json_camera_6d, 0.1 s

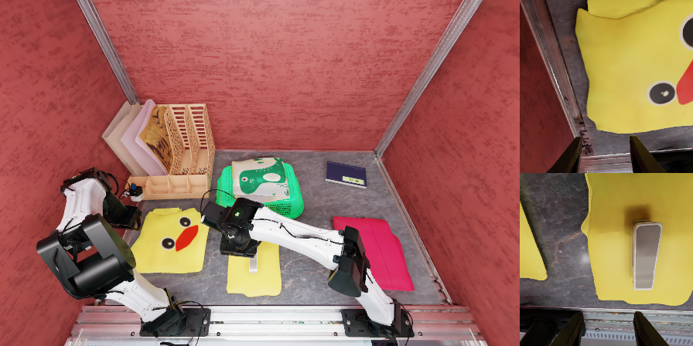R -67 248 661, -10 63 77, 99 12 4, 43. L -439 184 716, 0 65 76, 99 10 -8, 42. Camera 797, 1 -63 -77
{"right": {"position": [-0.067, 0.248, 0.661], "rotation": [0.065, -0.770, 0.634, 0.992, 0.117, 0.040], "gripper": 0.043}, "left": {"position": [-0.439, 0.184, 0.716], "rotation": [0.122, -0.757, 0.641, 0.993, 0.096, -0.075], "gripper": 0.042}}

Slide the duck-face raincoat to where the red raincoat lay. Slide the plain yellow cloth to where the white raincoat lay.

{"right": {"position": [-0.066, 0.251, 0.666], "rotation": [0.064, -0.770, 0.634, 0.994, 0.108, 0.030], "gripper": 0.043}, "left": {"position": [-0.439, 0.182, 0.715], "rotation": [0.120, -0.759, 0.640, 0.993, 0.096, -0.073], "gripper": 0.043}}
